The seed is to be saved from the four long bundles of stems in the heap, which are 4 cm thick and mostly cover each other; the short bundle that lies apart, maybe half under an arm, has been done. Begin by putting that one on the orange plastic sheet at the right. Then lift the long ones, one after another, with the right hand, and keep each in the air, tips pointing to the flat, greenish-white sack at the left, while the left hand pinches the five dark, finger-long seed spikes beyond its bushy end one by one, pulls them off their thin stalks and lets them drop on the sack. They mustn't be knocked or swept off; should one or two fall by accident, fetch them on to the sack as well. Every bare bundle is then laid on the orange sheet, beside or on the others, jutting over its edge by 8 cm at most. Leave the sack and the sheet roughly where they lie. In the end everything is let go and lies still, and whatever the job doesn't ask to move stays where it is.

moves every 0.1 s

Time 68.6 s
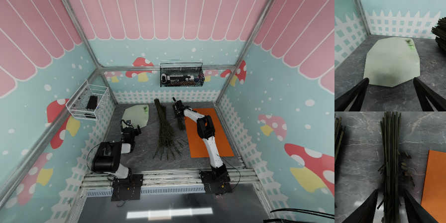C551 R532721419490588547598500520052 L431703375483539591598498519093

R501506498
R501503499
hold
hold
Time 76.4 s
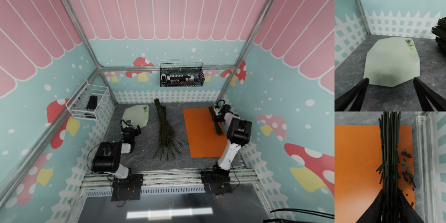C551 R621714403500586551600499502028 L431703375483539591598498519093

R495522497496500502490
R496520498496500502490
R496519498496501502524
R496519497496501502524
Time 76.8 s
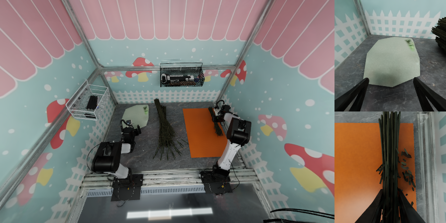C551 R621715403500586551600498502040 L431703375483539591598498519093

R496518497496501502521
R496518496496501503500
R496519495495501503500
R496518495496500502500
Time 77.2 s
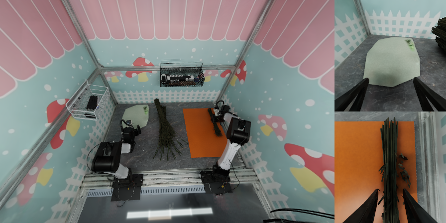C551 R620717403500587550600499502050 L431703375483539591598498519093

R496513496497500502500
R497506497
hold
hold
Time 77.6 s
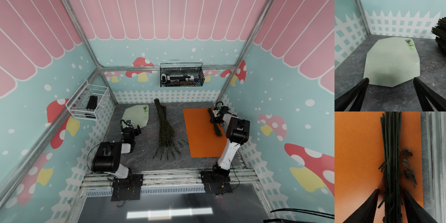C551 R620720402499588548600500502050 L431703375483539591598498519093

hold
R500484497 L499496503499502504500
R500469494 L497491506498504509500
R501455491 L496487510498506512500
R502450494 L496484511499506511500
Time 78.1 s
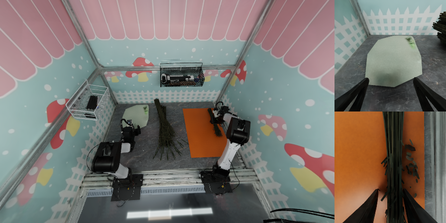C551 R619718400497589545600502502050 L430703376483540590599506516093

R499441500504500499500 L495478513499508515492
R495442501503500498500 L495476515498510519492
R488443499502499499506 L494475516497511520492
R482443498502498500506 L495476515497511519500
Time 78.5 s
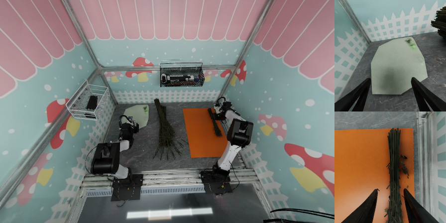C551 R618706401497588547600502502053 L428698380484539590598519509084

R478442497 L496479512496510518500
R485453496 L498486508497508513500
R485454496501500501505 L498485508498508513495
R485453495501500501505 L497483509498508513495
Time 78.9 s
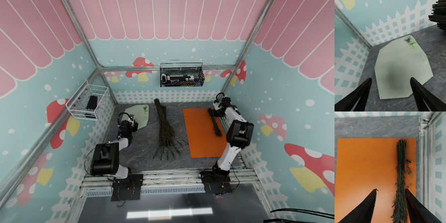C551 R611694402495588547600503505059 L427695382485541590594535499079

R481446496 L495478512498509515500
R485454496 L497479511500507512500
R481457493502499501500 L497480510499507513500
R477459491502499501500 L497481510498508514500
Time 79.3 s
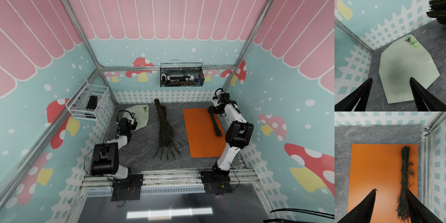C551 R604685403492588547600505507060 L426692385486542590588546492078

R474458492 L496478511498509515500
R466460492503498501505 L495476513499509516492
R463465491504498501505 L495478512498510516492
R463472489504499501500 L496480511497510516500
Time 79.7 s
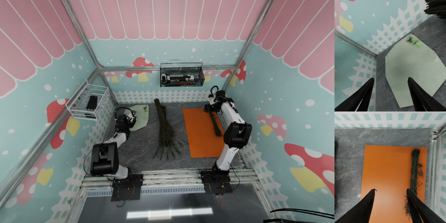C551 R594680403488587547599508511065 L425687388487541590581557485071

R462476490504500501500 L496481512497510516500
R462482489503500501500 L496483511496509516500
R463485490503501501500 L496485512496509516500
R478486493504502500500 L497491509496507512500
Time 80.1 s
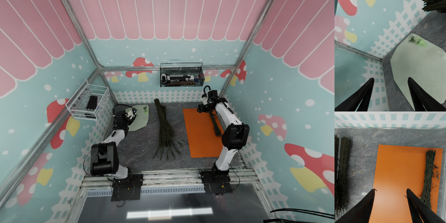C551 R576678400482587546598512516065 L423680392488541590568570477071

R478484495505502500500 L497492508496507512492
R475482497506502500500 L496491509496508513492
R467481496507501500500 L495487511496509514495
R475482497506501500500 L496488510497507511500
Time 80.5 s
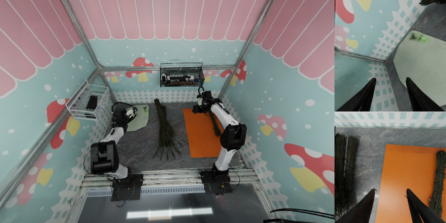C551 R565679399480587546598513518065 L421677395488542590557577471063

R475482497506501501500 L497488509497507511500
R475481498506502501500 L497490509496508512500
R469482498507501501500 L496488511496509514500
R475483498506501501500 L496490509497507511500
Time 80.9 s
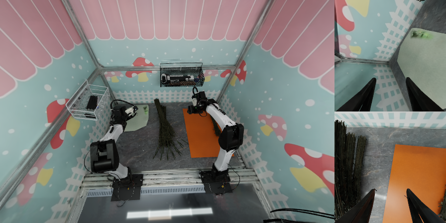C551 R556678397478586546597514519065 L421674397489544589547582466063

R474483499506501501500 L497489509497507511492
R474484500506502501500 L497490509496508512492
R468485501506502501500 L495487511496509514500
R474485502506501501500 L496489508497507511500
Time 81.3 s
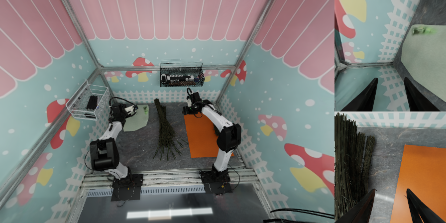C551 R543677394475585546596516523065 L419670400489544589532586461055

R473486505506501501500 L496490508497507511500
R472487507506502501500 L497490509496508512500
R465488507506502501500 L496488511496508514500
R473489505506501501500 L496489508497507510500
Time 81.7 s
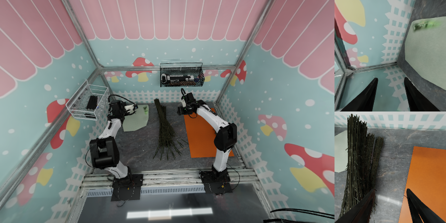C551 R532677394472584547595518525065 L418667403490545589519588457055

R472489505506501502500 L497490508497507511492
R472488506506502502500 L496491508496507512492
R465488507506502502500 L495488511496508514500
R472489506505501501500 L496491508497507510500
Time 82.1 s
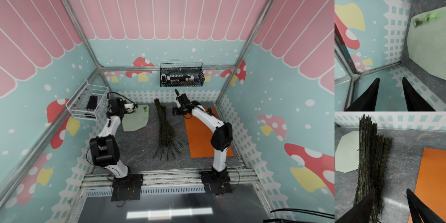C551 R521677393469582547594520528065 L417663406490546588505589454048

R471489505505501501500 L495491508496507510495
R471490506505502501500 L496491508496508512500
R468490506505502501500 L496489510496508513500
R474492503504502501500 L497491507496507510500
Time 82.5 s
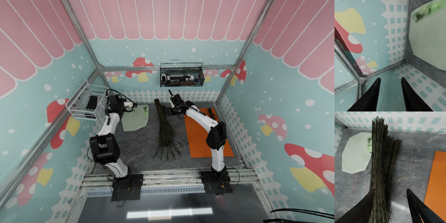C551 R510677392466581548593521530065 L416660408489547588492588452043

R479495503504502500500 L497493506496506509500
R486495505504504499500 L497495505496505508500
R486494507504504499500 L497496505497505507500
R487494506504504499500 L497497504497504506500
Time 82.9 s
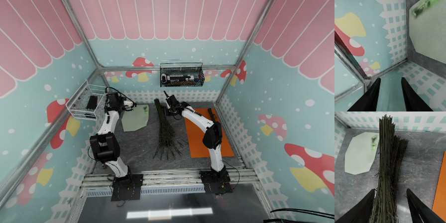C551 R502678392465580548593522530065 L415658410489548587482585451043

R490495504503503499500 L497497504498504505500
R494495504503503498500 L497496504498503504500
R496494505503503498500 L497496504499503503500
R497494505503503498500 L497496503499503502500
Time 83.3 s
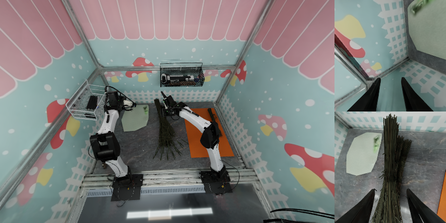C551 R499679392465580549593522530065 L415657410489549587477584450043

R496495504503503498500 L497497503499503502500
R496495503503503498500 L498496504499503502500
R499495504503503498500 L499497504
R502494504503503498500 L499498503
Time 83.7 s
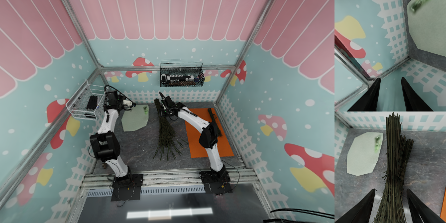C551 R496679391465580549593522530065 L414656411489549587474583450043

R504493505503503498500 L500499502
R504493506503503498500 L499499502
R504493506503502499500 L499499502
R504493506503502499500 L500499501
